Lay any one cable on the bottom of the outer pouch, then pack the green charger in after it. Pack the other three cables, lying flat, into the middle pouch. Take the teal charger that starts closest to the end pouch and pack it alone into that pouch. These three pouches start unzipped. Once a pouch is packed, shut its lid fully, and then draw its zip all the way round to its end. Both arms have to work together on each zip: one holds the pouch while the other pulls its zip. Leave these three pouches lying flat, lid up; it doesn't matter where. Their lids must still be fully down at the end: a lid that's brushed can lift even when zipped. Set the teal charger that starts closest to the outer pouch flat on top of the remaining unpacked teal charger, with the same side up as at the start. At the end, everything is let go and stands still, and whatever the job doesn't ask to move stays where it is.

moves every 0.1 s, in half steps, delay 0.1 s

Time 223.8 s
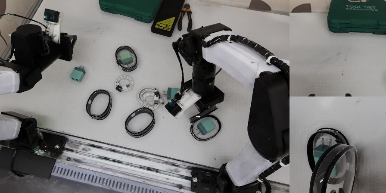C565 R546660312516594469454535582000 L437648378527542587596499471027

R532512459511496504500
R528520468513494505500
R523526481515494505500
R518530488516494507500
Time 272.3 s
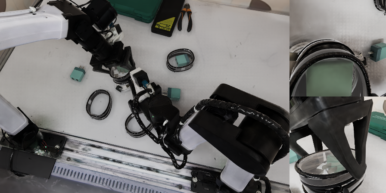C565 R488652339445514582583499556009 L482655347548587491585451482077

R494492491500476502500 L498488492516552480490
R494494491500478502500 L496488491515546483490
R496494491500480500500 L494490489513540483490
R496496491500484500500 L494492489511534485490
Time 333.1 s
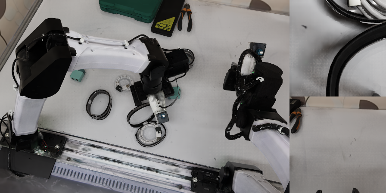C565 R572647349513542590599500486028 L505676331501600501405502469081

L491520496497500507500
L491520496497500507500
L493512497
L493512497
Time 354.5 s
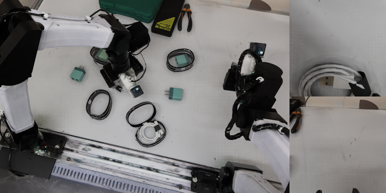C565 R572647349513542590599500486028 L480675348500600500415500447082

L502526489
L499526488
L499526488
L500522490
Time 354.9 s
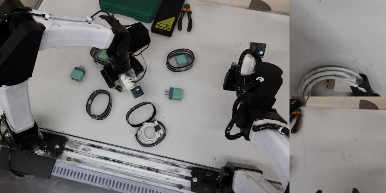C565 R572647349513542590599500486028 L481676348500600500415500447082

L501514494
L501510496
L501510496
L501510496
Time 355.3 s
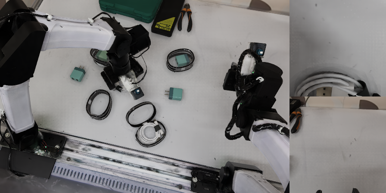C565 R572647349513542590599500486028 L481677348500600500416499446082

L501510496
L502510498
L502510498
L501510496
L501510496
L500510498
L500510498
L499510496500500500468
L499510496500500500468
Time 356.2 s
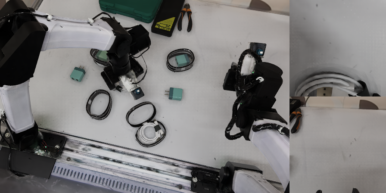C565 R572647349513542590599500486028 L481677348500600500416500446068

L500500500500500500482
L500500500500500500492
L500500500500500500492
L500500500500500500492
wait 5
L500474500
L500448498
L503404495
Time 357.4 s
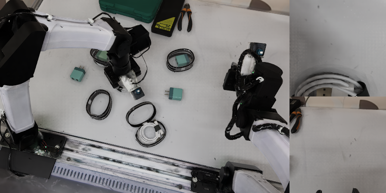C565 R572647349513542590599500486028 L481677347500600500416499446059

L505364493
L510338478
L508330460
L508370431
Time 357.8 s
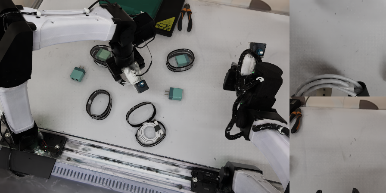C565 R572647349513542590599500486028 L486659346501600501415502447059

L509414414
L507448407497496505490
L501460438498494502490
L509460447502492500490
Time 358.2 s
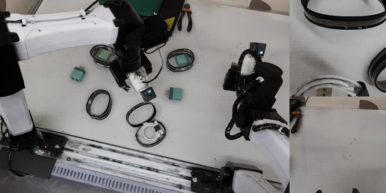C565 R572647349513542590599500486028 L490653332498600499413498450059

L517460445504490497490
L527460433503492495490
L522460448503494495490
L520464451503492495490
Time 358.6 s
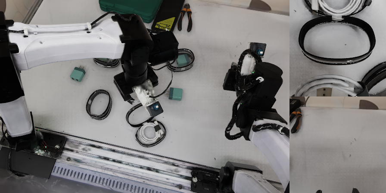C565 R572647349513542590599500486028 L495652321498600498414497450058

L524468448503492495490
L527472441504492497490
L524476448504494497490
L517490464502494500490
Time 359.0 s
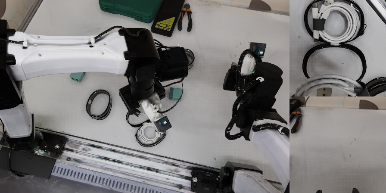C565 R572647349513542590599500486028 L499651313499600499414498449058

L510498478502492500490
L511502483502492498490
L513500485504494497490
L513500485
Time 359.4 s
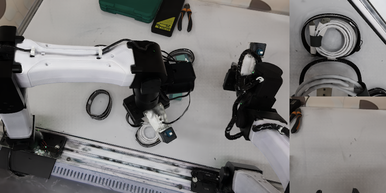C565 R572647349513542590599500486028 L500653308497600499415497447058

L508500490
L507500494
L505498497
L507498494
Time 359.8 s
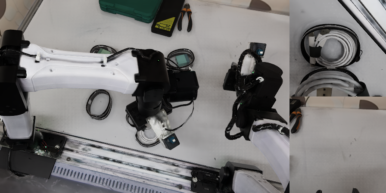C565 R572647349513542590599500486028 L502655305497600499415497447058

L507498494
L504496499
L501492504
L499490506
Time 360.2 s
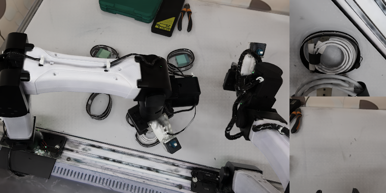C565 R572647349513542590599500486028 L503656303498600499416497447058

L500488508
L500488508
L499488506
L499488506
L499488506
L499488506
L498488502
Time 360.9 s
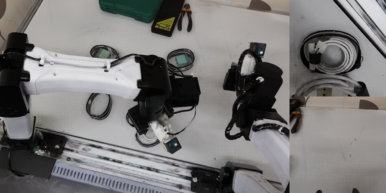C565 R572647349513542590599500486028 L503656304498600500416498446058

L500490502
L500490500
L500490500
L500490500
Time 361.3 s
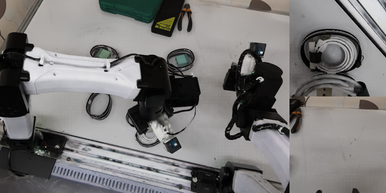C565 R572647349513542590599500486028 L503656304498600500416498446058

L500492500
hold
hold
hold
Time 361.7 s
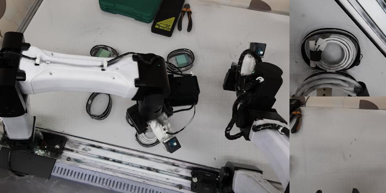C565 R572647349513542590599500486028 L503655304499600500416499446058

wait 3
L505524495
L508544490498502498490
L510564490
L508576490
L510574490
L512566489
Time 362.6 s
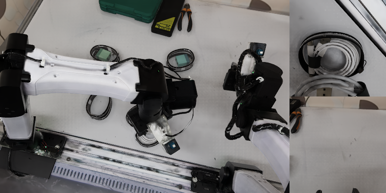C565 R572647349513542590599500486028 L503661303500600500416500446058

L509564492
L507560492
L503556493
L500554492497502507490
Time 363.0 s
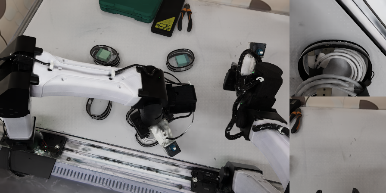C565 R572647349513542590599500486028 L505665303502600500416502447058

L496550493497502507490
L494550491497502507490
L492552491497502507490
L494552491497500507490
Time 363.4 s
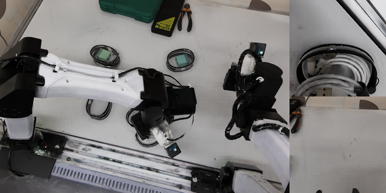C565 R572647349513542590599500486028 L505667303502600500415502447058

L494546493497500507490
L494542493497500507490
L492538493497500507490
L492536493497500507490
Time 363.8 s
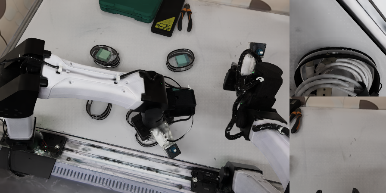C565 R572647349513542590599500486028 L506669303502600500415502447058

L491536494497500507490
L490536492498500509490
L491530494497500507490
L497518495
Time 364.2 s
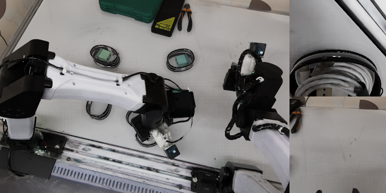C565 R572647349513542590599500486028 L504673303499600500415499447058

L500506498
hold
hold
hold
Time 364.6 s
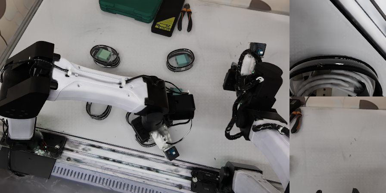C565 R572647349513542590599500486028 L505673302499600499415499447058

hold
hold
L498500500500500502514
L498500500500500502506
hold
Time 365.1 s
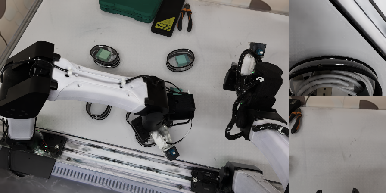C565 R572647349513542590599500486028 L505673302500600499415499447068

hold
hold
hold
hold
L500476500
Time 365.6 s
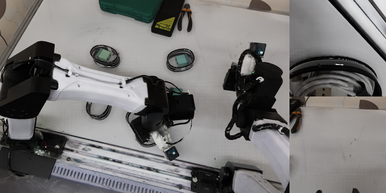C565 R572647349513542590599500486028 L504674302499600499415499447065

L502456500
L505424497502496498500
L507404494502490498500
L499406496499482496466
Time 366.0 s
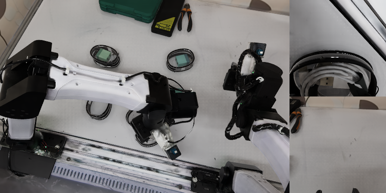C565 R572647349513542590599500486028 L505667302498600499416498445065

L492412500497476495466
L482424504495472497481
L485426505495472495500
L486434519492466491469
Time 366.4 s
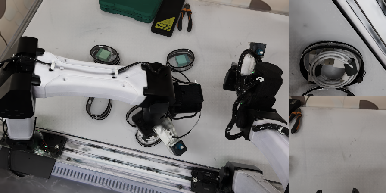C565 R572647349513542590599500486028 L505658301497600498423497437031

L480440531490462490470
L476446540487460488488
L473452538487460488500
L469464537486462491500
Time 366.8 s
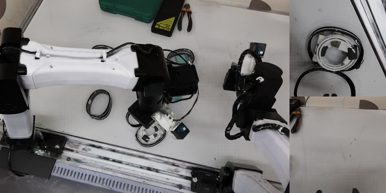C565 R572647349513542590599500486028 L502652308501600493437495423000

L467474538482464492500
L467480540480464490500
L467482540479464488500
L473488536479464486500
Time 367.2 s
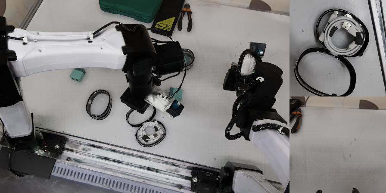C565 R572647349513542590599500486028 L496652315503599484454487412000

L482492532476466485500
L489498533476466483500
L489502533476466483500
L494518528482476483500
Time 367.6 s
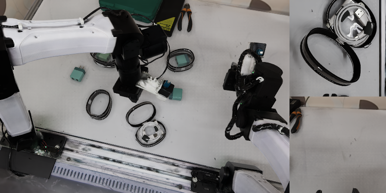C565 R572647349513542590599500486028 L491654322509596473471477407000

L498532521490488484500
L515534501499496484500
L526532486501500485500
L541512469503502487500
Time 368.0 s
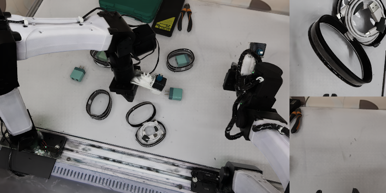C565 R572647349513542590599500486028 L489661323512594469477472407000

L552498454503502487500
L555486441500490492500
L554480438497476496500
L555480439496464501500
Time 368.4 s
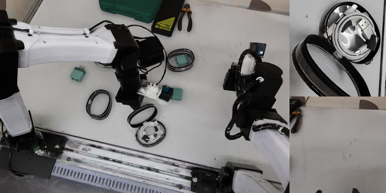C565 R572647349513542590599500486028 L495662314513594469478473406000

L555478441494460501500
L557486449498458502500
L552496456501456506500
L546510466506456509500
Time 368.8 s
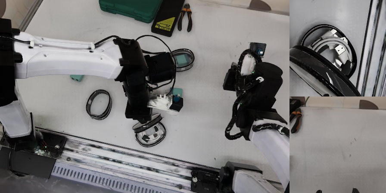C565 R572647349513542590599500486028 L501660303513594469495470405000

L541522473508454511500
L536528486510454510500
L532528495512454510500
L528526506515466505500
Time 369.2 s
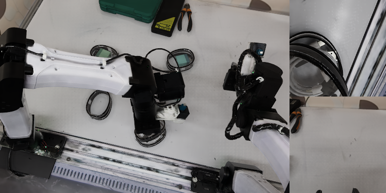C565 R572647349513542590599500486028 L503666297508596473517472405000

L525522511517478503500
L523514514514488497500
L521510512511494494500
L517510511509498494500
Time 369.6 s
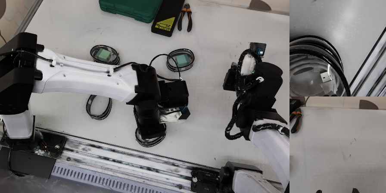C565 R572647349513542590599500486028 L504668297507597477526476407000

L517510511509500494500
L517500511509500494500
L515490511509500494500
L515468511509500494500
L515448511509500494500
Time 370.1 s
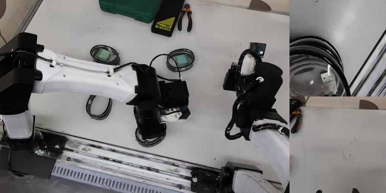C565 R572647349513542590599500486028 L504668297507597478527477406000

L505436513507500494500
L489434517505502495500
L472444520505502497540
L468450523507502492540
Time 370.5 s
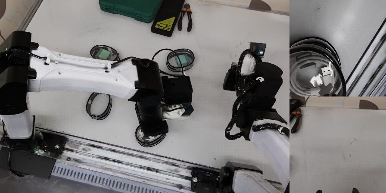C565 R572647349513542590599500486028 L505662298507598479527478406007

L473456526508502490540
L472468524507502492540
L476476521507504494540
L479480519507504494529
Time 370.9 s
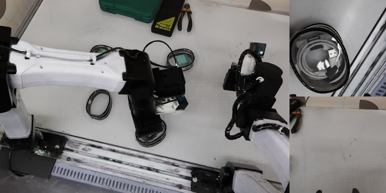C565 R572647349513542590599500486028 L501658300508598480528478407081

L479478519507504492512
L481476518507504492505
L484476520509504492500
L489478517510504490500
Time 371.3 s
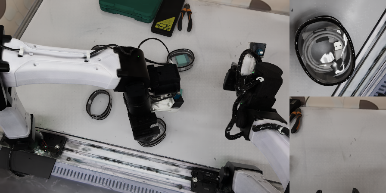C565 R572647349513542590599500486028 L498656302508598480528478406092

L493482514514504487500
L497484513512504487500
L503484514512504487500
L509484512510504488500
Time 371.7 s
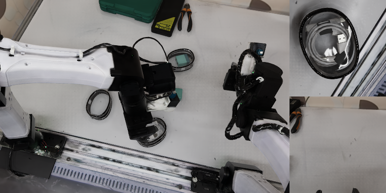C565 R572647349513542590599500486028 L496656302508598481528480406092

L508484511508504488500
L506484511508504488500
L506486509506504491500
L505490505505502493500
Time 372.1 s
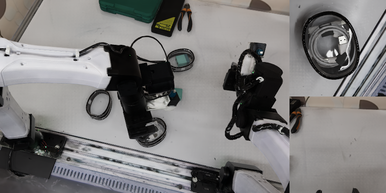C565 R572647349513542590599500486028 L496655303512598484526481405092

L503498504
hold
hold
hold
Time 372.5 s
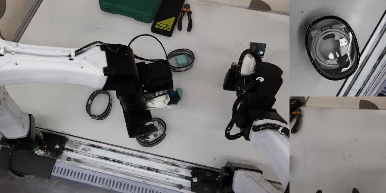C565 R572647349513542590599500486028 L497654303513598485525482405092

hold
L506512499496488493500
L512526498493476485500
L516536499490466480500
L529534500488458474500
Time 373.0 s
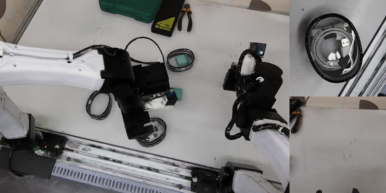C565 R572647349513542590599500486028 L495659303516597485530480407092

L543536499488458470500
L551536498488460470500
L549528498488468474500
L548522496492476479500
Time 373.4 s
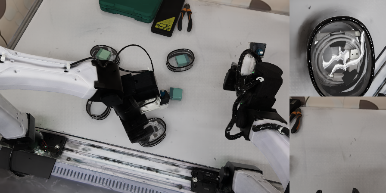C565 R572647349513542590599500486028 L497666303527595485543475413092

L544518495494484483500
L538520494494488489500
L527526492494492493500
L519528492493494497500
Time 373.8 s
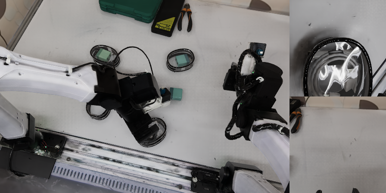C565 R572647349513542590599500486028 L502668303536592487547470417092

L514530489494496499500
L514530489494496501500
L514530489
L512530489
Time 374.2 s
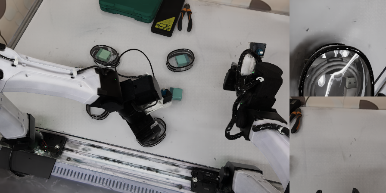C565 R572647349513542590599500486028 L503670303537592487548469418093

L508524490
L506520491
L504518491
L504518491
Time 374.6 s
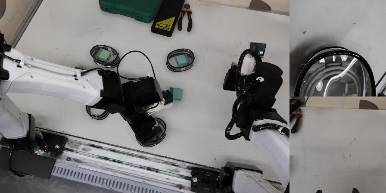C565 R572647349513542590599500486028 L504671303538592487548468418093

L502518491
L502518491
L501514494
L501508496
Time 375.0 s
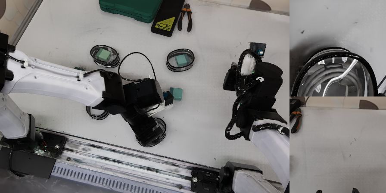C565 R572647349513542590599500486028 L504672302537592486549468419093

L501504496
L502504498
L500504498
L500504498
